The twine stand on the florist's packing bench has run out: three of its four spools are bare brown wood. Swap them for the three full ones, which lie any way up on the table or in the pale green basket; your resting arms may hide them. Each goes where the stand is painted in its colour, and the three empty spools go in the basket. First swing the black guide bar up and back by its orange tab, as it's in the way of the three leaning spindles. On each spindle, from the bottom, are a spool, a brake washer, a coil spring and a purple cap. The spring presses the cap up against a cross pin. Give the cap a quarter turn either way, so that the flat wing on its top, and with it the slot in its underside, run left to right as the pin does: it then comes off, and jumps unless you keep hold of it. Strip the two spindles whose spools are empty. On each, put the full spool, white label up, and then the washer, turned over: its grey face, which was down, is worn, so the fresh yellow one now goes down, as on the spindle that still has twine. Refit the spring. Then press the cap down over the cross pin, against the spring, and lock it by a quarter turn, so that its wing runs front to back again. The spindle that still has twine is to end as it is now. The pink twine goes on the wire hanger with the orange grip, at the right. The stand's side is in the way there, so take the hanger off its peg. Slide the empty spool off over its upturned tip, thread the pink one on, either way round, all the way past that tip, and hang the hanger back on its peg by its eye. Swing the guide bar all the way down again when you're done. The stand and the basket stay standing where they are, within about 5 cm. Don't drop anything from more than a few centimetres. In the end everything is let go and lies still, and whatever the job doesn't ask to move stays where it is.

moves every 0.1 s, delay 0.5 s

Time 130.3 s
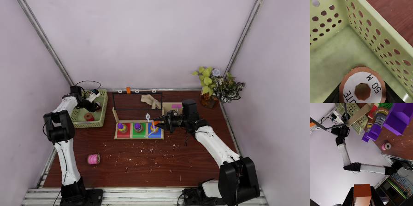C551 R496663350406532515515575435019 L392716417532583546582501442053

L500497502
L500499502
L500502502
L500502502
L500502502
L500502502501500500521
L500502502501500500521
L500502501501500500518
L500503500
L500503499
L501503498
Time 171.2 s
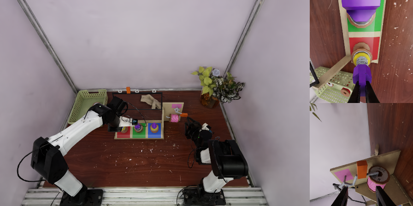C551 R546694373473516595485597479042 L447688359499594535500535406008

R476491495494488483500 L484487486490496500492
R474493494492487480500 L476506480483493500492
R473498492489486478500 L471524475478492499492
R476506491487487479500 L474541474478493499492
R479509490487488480500 L480551476480495499492
R482509490488490482500 L487551479483497499492
R482506489489490482500 L491550486487498498492
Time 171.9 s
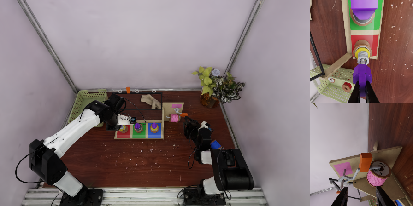C551 R541690372468520593497597478042 L445681358500594534502534406008

R483500490491490483500 L493551491489498497492
R486497492493492484500 L494550493489498498492
R485496491493491482500 L495551494490499498492
R482495490492490479500 L497551496492499498492
R480493489491489477500 L498548496494500498492
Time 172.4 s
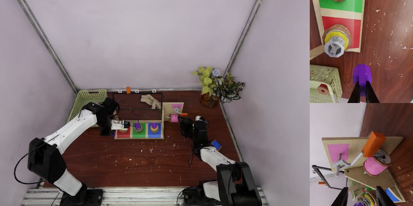C551 R532689370460537584524592470042 L435692350497599514510514402008

R481493488491489476500 L499543497496501498492
R483498487490489475500 L501530499497501497492
R485503485488489474500 L501520499497501497492
R486504484488489473500 L500514498497501498492
R487502484488489473500 L499513495496501499492
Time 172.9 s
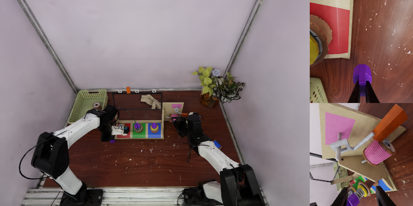C551 R523687368458552574546583469042 L433708347497600505514505401008

R487500484489489474500 L498513493495501499492
R489500484489489473500 L498514492495501499492
R489500483489489473500 L498512492495501500492
R490499483489489473500 L499508494496501500492
R491499482489489473500 L500503498
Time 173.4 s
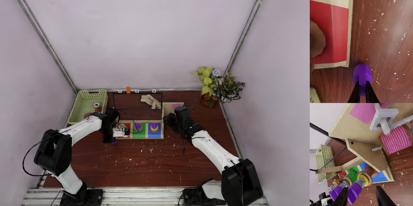C551 R512683365461568563571565474042 L433714349498600506515506401008

R493498482490489473500
R494498481490489472500
R494497481490489472500
R497502484490490473500
R501508486491492475500
